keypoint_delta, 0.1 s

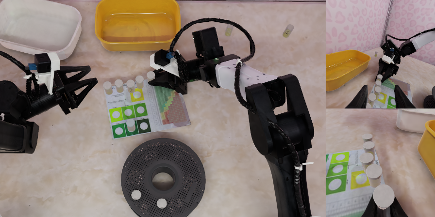R -9 855 445, -89 45 1, 0 -3 100, 19. L -161 726 384, 87 -3 49, 47 -22 -85, 41. Camera 877, 2 92 38, 100 -2 0

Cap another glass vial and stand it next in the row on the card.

R500504497499494516499496478 L500500500502499496498501504
